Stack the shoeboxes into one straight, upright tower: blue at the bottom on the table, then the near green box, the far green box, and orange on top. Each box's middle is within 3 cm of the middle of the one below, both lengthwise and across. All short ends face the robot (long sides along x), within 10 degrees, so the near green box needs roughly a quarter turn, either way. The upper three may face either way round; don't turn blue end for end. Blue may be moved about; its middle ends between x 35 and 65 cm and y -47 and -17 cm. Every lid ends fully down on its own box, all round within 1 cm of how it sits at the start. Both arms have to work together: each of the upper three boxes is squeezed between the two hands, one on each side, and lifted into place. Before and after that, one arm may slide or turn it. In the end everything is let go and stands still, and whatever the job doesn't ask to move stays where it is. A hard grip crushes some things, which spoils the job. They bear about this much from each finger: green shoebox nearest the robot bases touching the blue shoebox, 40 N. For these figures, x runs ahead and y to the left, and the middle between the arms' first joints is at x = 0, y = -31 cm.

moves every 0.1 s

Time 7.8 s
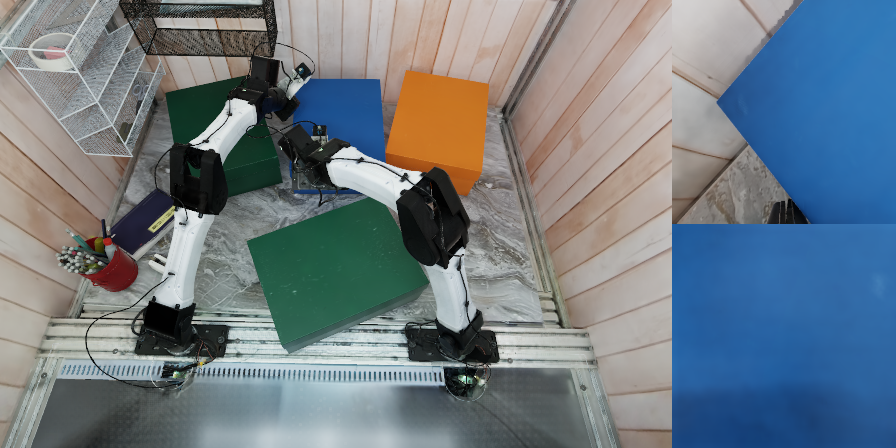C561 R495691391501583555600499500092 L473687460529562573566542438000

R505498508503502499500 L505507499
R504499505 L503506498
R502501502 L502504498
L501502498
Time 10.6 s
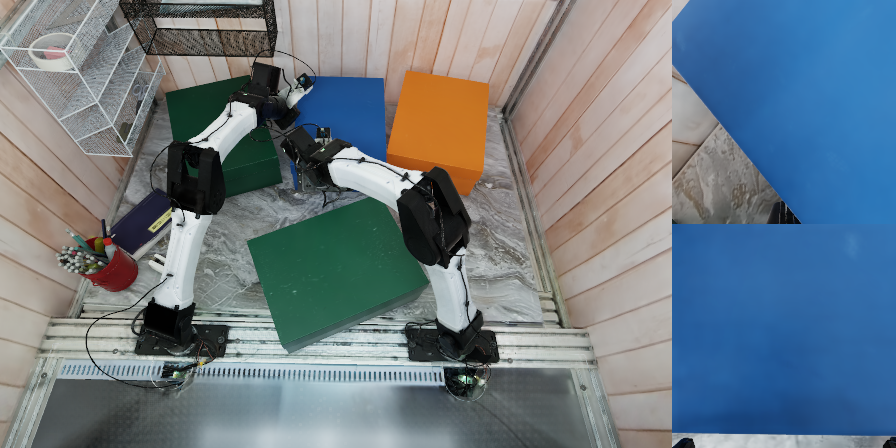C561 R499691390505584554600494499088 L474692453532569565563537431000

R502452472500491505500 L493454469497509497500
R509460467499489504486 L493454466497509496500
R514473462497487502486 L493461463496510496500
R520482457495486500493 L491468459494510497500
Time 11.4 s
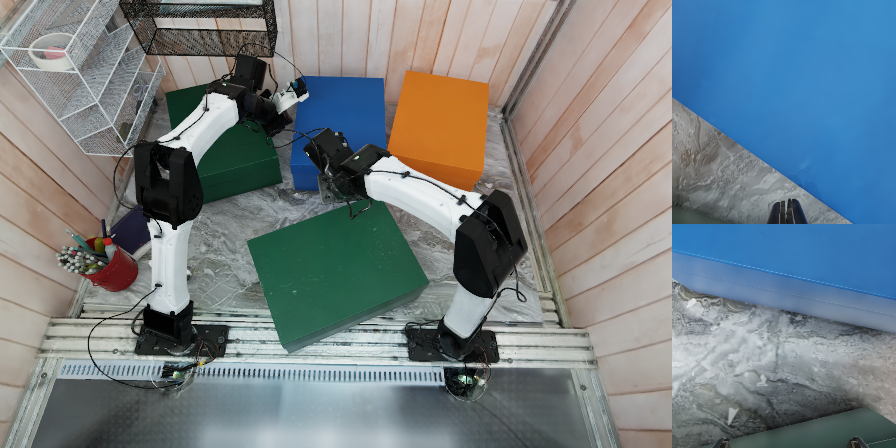C561 R507680372492587549598499518056 L474681429545577546548522415000

R513484469498490502500 L492475471497507497500
R513485469498489502481 L493475470497508496500
R515489465497488502481 L493478467496508496500
R521492458496487501490 L492483457494510496500
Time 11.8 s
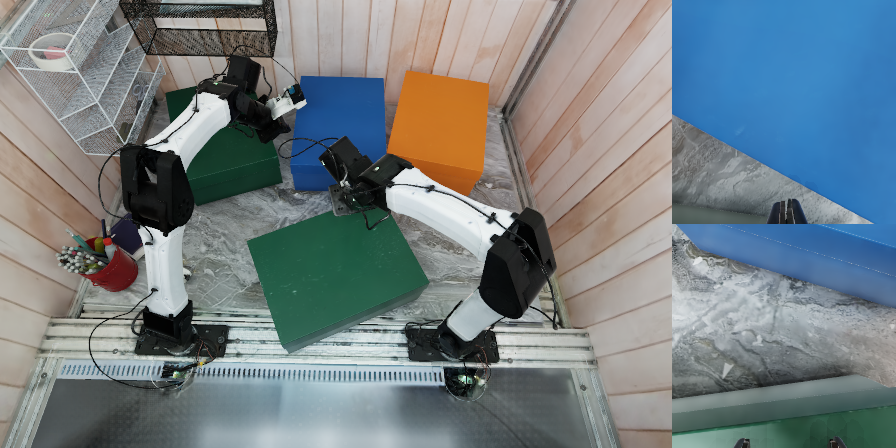C561 R512678363486588546596501527038 L474678418550579536540515410000

R523489456496486502483 L493484454493511496500
R523489456496486503483 L494484454494511495500
R523492456495486502491 L495486455494511495500
R523495454495486502487 L495492454493512495500
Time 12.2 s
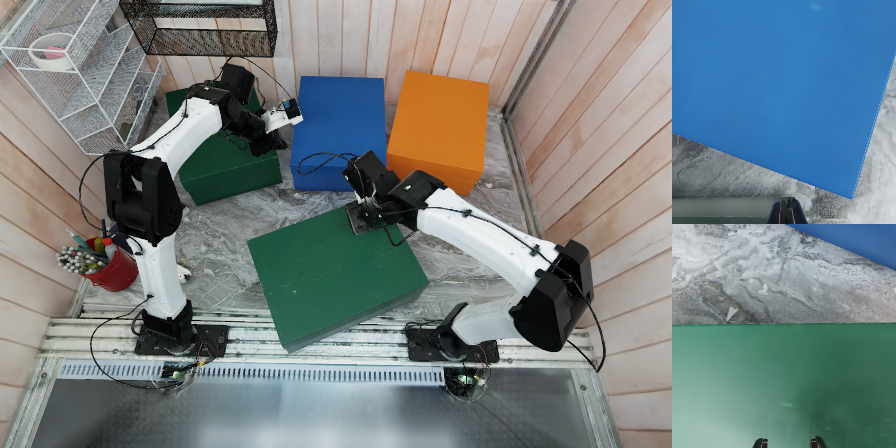C561 R519675351478588541592504539019 L473677404555580522530506405000

R524496454495485502487 L495495454493512495500
R524498454495485502493 L495497455493512495500
R525498454495485502500 L494500456493511495500
R525499454495485502500 L495502457493511495500
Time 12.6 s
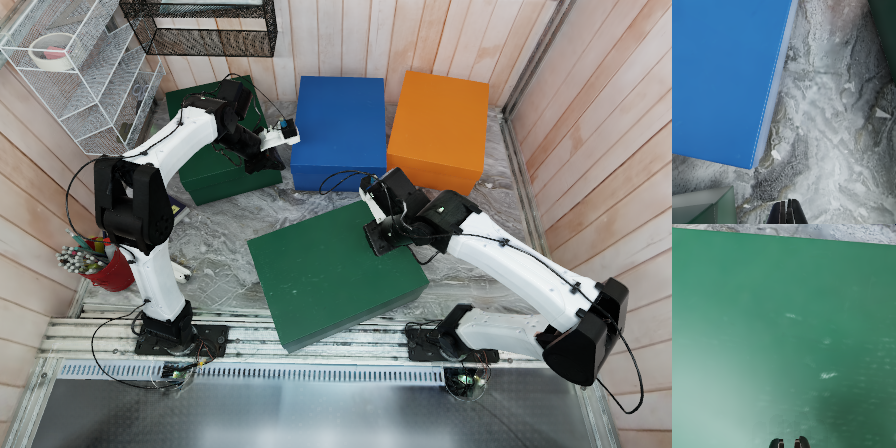C561 R526675339471589536586508550008 L472681389558581507517496402000

R524500454494486501500 L495503459493511495500
R524501455494486501493 L495505461493511495500
R522502458495487501493 L495506465493510495500
R520503462495488501500 L496505469494509495500
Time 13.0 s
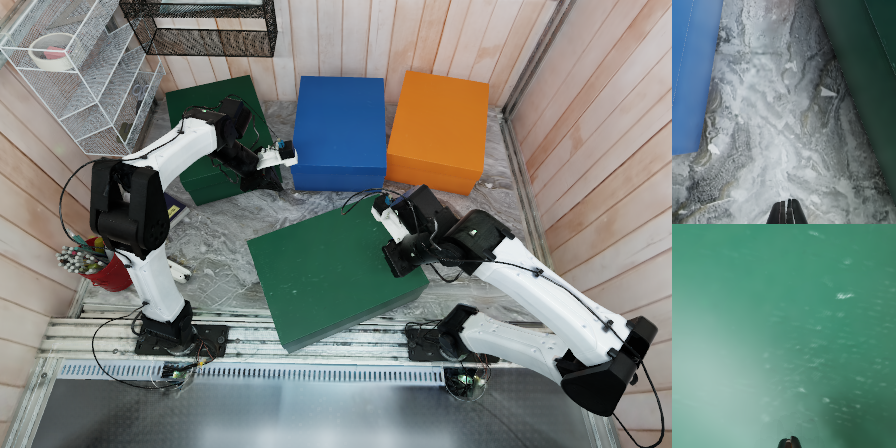C561 R532674328466589530580511559000 L471687377559580493506486401000

R517503466495490501500 L496502474495507495500
R512502473496492501500 L497497481497505495500
R510502479497494501500 L497495485498503496500
R508501483498495502500 L497495488498502496500
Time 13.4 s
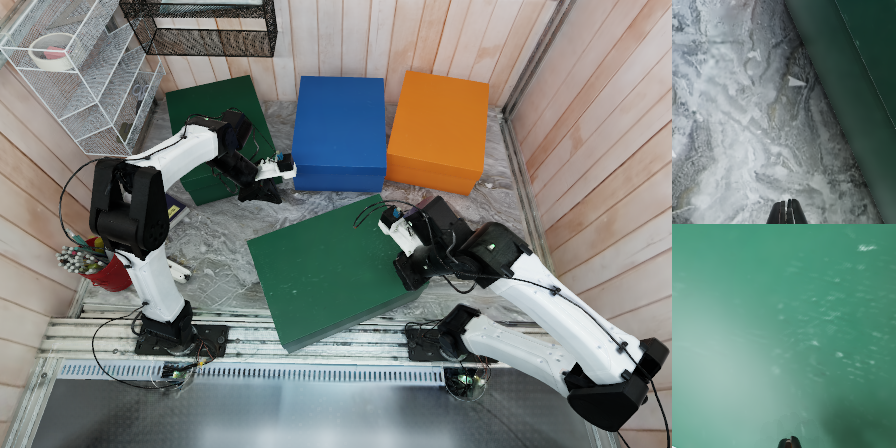C561 R535675322463589527576513564000 L470690372560579485500482402000

R507500486499496502500 L496495489497501497500
R506500487499497502500 L496496490497500497500
R505499488499497502500 L497496491497500497500
R506499488499498502500 L497496490496500497500
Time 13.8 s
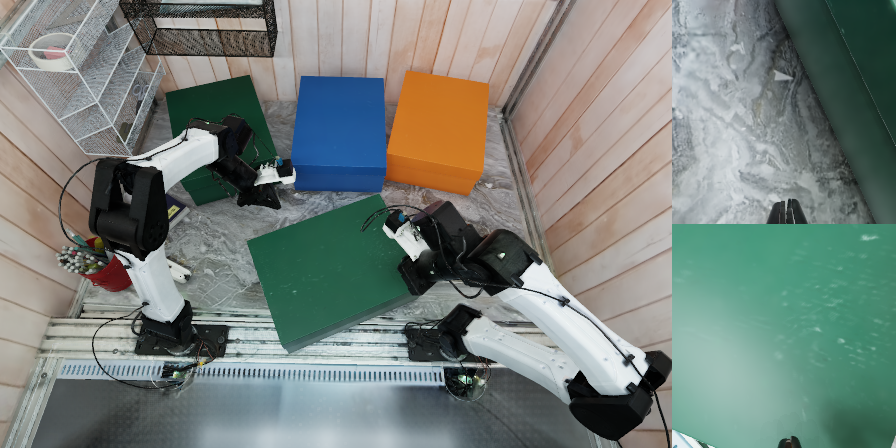C561 R537674320460588528575513565000 L470692369559579482498479402000

R506500488 L497495491497500497500
R505500489 L497495493497499497500
R503500491 L497494494497499497500
R502500492 L497492497498499497500
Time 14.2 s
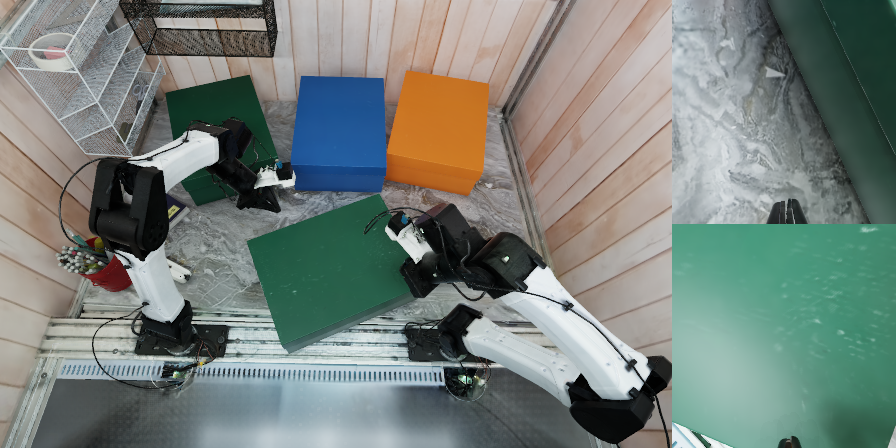C561 R538674319460587528575513565000 L469693368559578481498478403000

R502499492 L498491498499499497500
R502499492 L498491498499499497500
R502499493 L498491498498498497500
R501500495 L498492498499498498500
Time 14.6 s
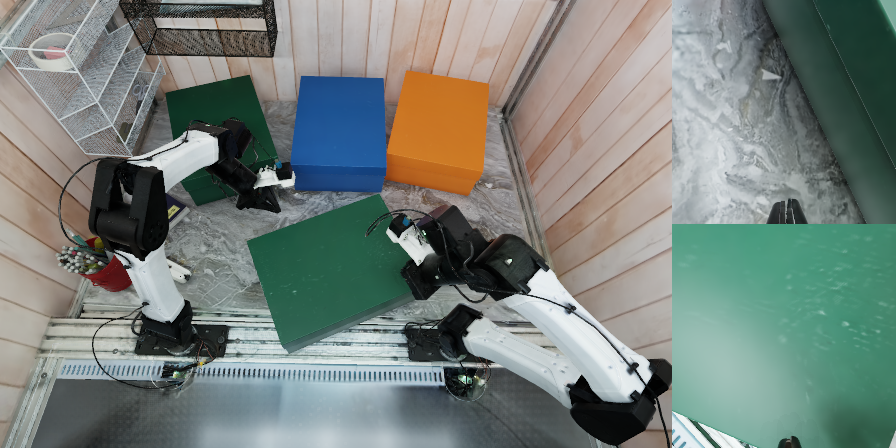C561 R538674318459587527574514565000 L469692367560577480497477403000

R500500498 L498493499
L499495500
L499498500
hold
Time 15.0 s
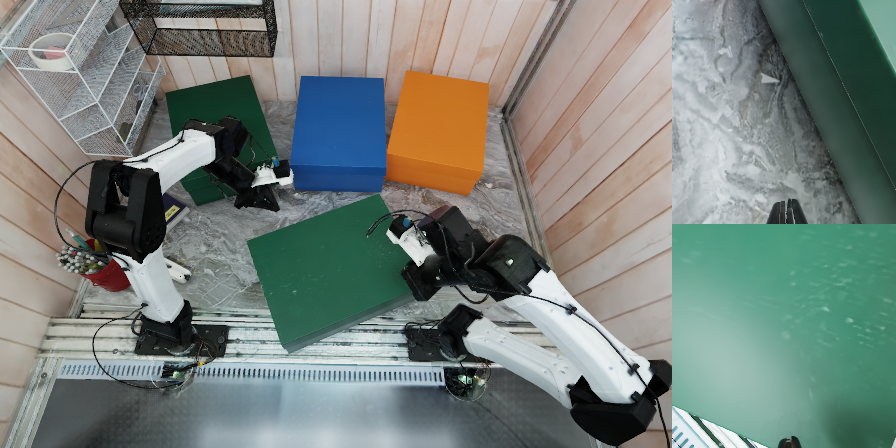C561 R538674317459587526574515566000 L469690367561577481498477403000

hold
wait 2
R502502493499496500500 L499504495499504500500
R505505485498492500500 L498507489498507500500
R510509476499489501500 L498517478495512501500
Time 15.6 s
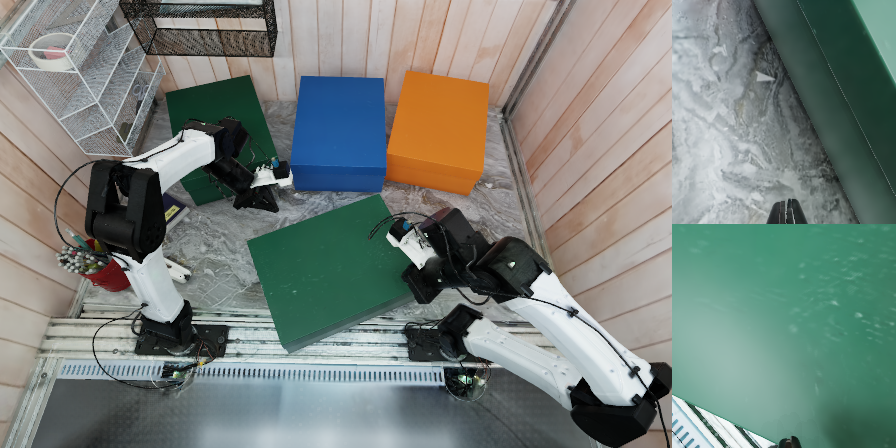C561 R539675315457587524571515569000 L469690366561576479495477403000

R514513471500487502500 L498527470491515501500
R512511475500489502500 L499529471490514501500
R507517488501495502500 L500529473490511502500
R501523499502501503500 L503525475491509502500
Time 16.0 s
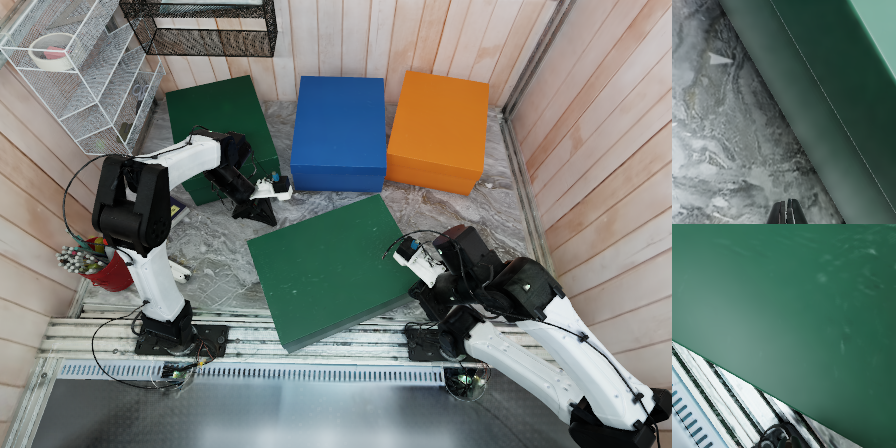C561 R542680308454586521565516575000 L467697359557575468486470406000

R496530501501499502500 L506517477494506501500
R490528501501495502500 L507513480496504501500
R489515509505492502500 L506509480500504497500
R491503516509491502500 L505504482504504493500
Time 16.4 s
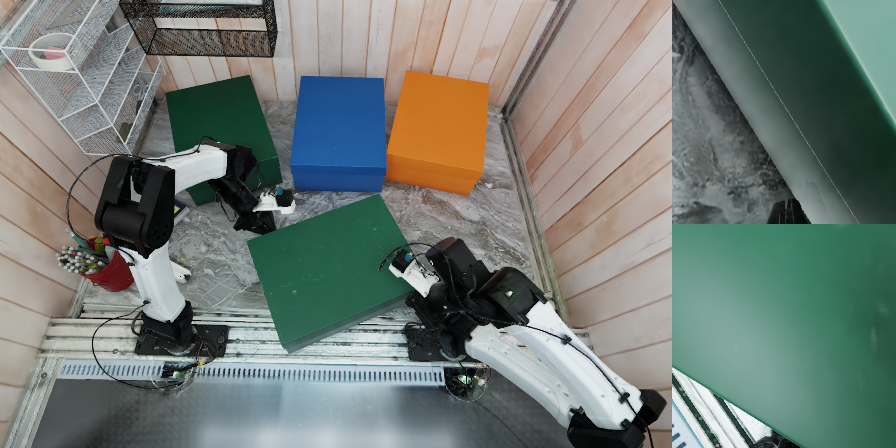C561 R542690308455587519562516577000 L468701351556573461483464408000

R495493530512494504500 L499499478510504490500
R498492540513497504500 L496497476514504487500
R500493546512499505500 L494497471519505487500
R499493548512497506500 L494498469521506487500
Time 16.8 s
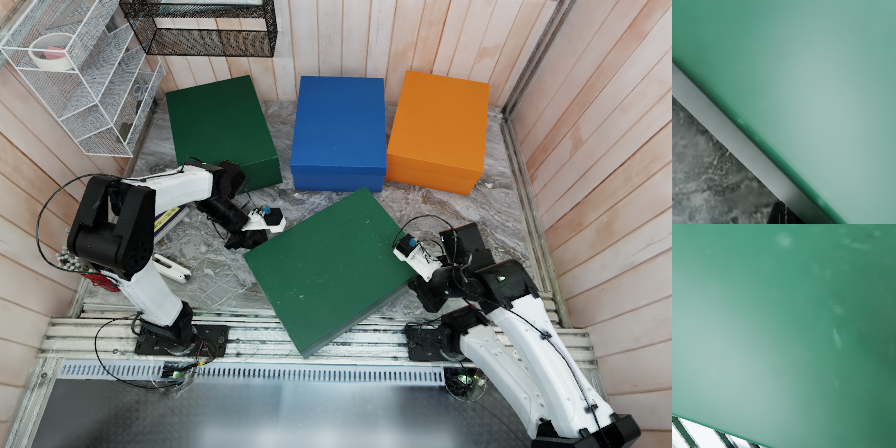C561 R545690319455585527566511574000 L465701341562571467477477405000

R497493544510495507500 L498499471523508488500
R495494541509493508500 L501499475524509489500
R493493535508492508500 L503500477524510491500
R491492533508492508500 L504500477524511492500
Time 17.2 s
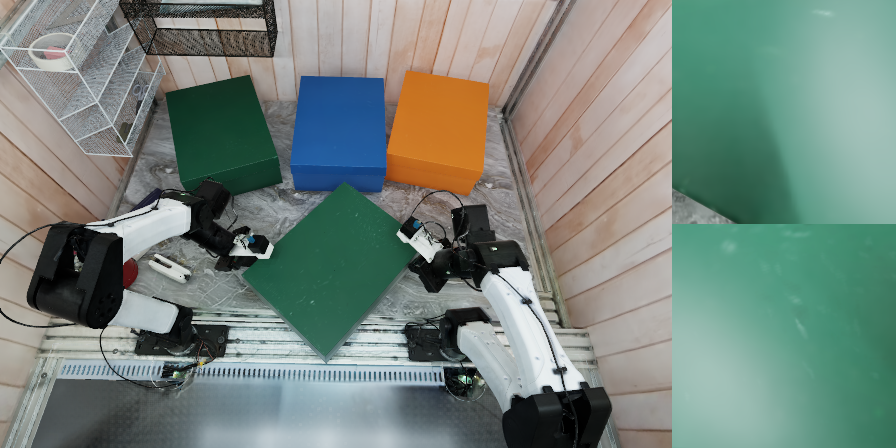C561 R546692329452583527565513575000 L463700331568571481470502404000

R490490531507492508500 L506500478524513493500
R490488530506492509500 L507500478523514493500
R494487518502493508500 L501501481518515494500
R498486506500493507500 L495502483514514496500
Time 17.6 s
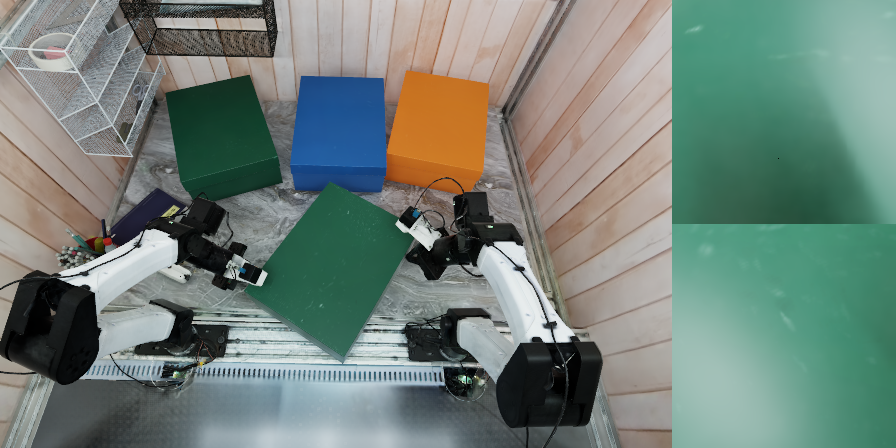C561 R546692335446581523560518578000 L463700324570570487460525412000

R504476496500494505500 L490500499510509496514
R507465491500495503500 L487499510507504496506
R506473480496495502500 L492494526509501494520
R502486469493495502500 L501488536512502493514
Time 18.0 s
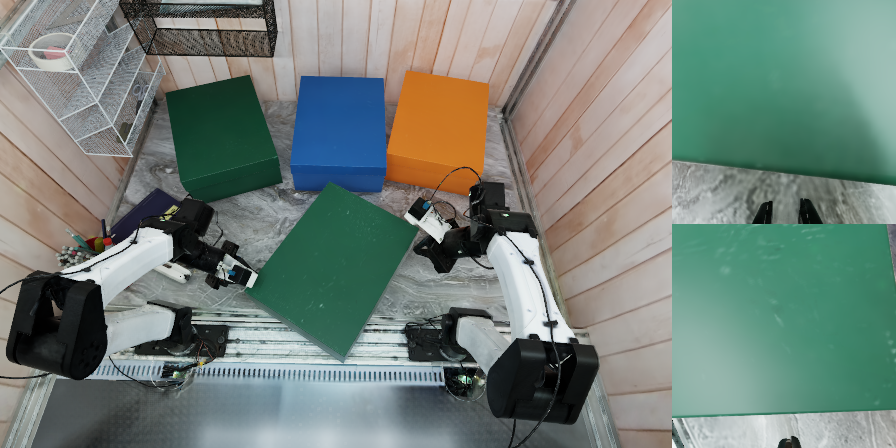C561 R549685335445580524558516580000 L459700327573568491459531414017

R499498461490495502500 L507483542515502491511
R493505458488497503500 L510482547516502490531
R488512456486498504500 L512485549516502489531
R477518460489494507500 L516487547516505489538
